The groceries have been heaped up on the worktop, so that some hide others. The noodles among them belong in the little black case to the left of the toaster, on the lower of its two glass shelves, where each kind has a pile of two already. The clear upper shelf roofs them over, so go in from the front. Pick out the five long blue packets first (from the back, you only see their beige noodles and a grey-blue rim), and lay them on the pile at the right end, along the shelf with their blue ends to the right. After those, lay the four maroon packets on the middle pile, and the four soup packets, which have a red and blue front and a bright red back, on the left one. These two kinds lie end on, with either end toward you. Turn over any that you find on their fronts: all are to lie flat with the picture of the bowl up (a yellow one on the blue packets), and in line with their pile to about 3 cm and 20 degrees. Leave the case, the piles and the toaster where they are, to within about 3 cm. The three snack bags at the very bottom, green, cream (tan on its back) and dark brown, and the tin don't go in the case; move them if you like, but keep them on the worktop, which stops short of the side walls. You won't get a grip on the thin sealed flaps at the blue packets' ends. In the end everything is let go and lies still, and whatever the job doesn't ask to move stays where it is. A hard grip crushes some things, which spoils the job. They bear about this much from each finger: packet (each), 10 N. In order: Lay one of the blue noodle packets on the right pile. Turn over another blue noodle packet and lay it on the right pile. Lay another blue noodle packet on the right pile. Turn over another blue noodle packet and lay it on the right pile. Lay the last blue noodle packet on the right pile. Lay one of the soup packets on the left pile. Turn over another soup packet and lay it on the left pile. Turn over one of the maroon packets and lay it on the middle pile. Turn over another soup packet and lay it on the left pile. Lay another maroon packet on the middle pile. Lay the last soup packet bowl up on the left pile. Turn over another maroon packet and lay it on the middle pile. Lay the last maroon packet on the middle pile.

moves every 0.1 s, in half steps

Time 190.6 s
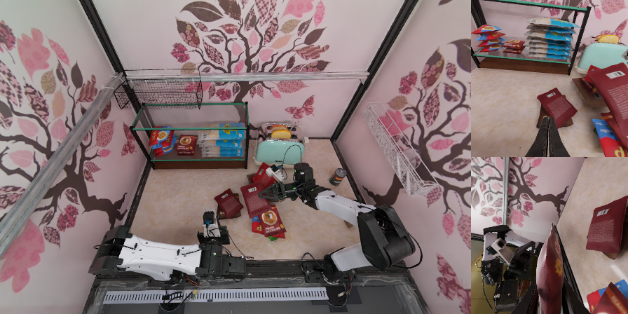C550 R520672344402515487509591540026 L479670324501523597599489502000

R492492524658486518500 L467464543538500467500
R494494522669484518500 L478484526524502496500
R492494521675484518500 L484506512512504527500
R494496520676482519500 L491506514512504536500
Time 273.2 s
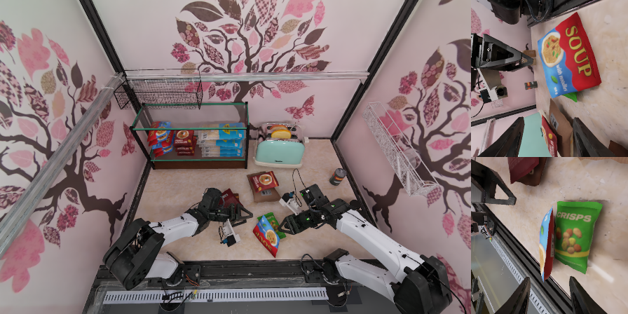C550 R543695319438578498570556544047 L510695329591540504460592498058

R480532502507506499500
R479528504506506500500
R477528505506508500500
R482528504504508499500
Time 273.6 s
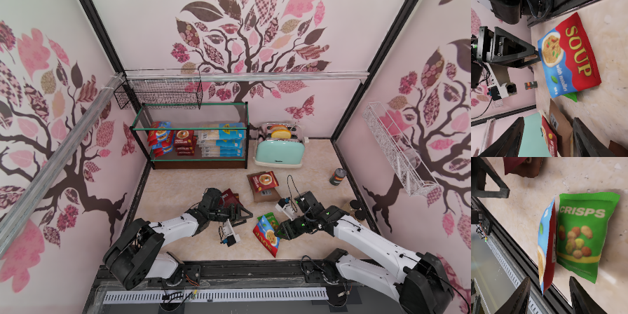C550 R539701316438578497570556544047 L510695329591540504460592498058

R484526504504508499500
R486520508504508499500
R490512513506506500500
R493508510504506499500
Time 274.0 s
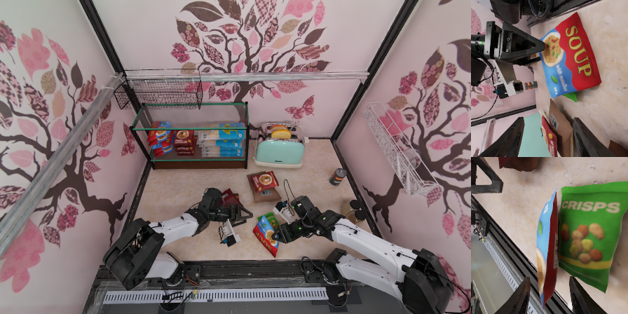C550 R537704315438578498570557543047 L510695329591540504460592498058

R494508506503504500500
R494512500
R494514497500502497500
R493510498
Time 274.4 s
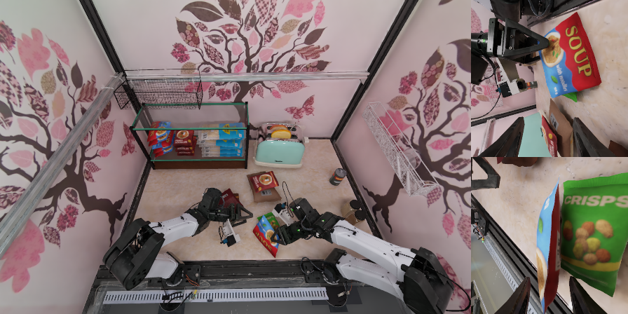C550 R536706313438578497570558543047 L510695329591540504460592498058

R496506504
R500506508
R503504511
R501504510
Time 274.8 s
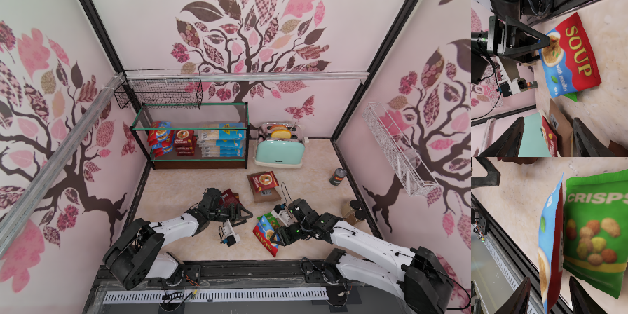C550 R536706313438578496570558542047 L510695329591540504460592498058

R501504510
R501504510
R503502509
R501502507
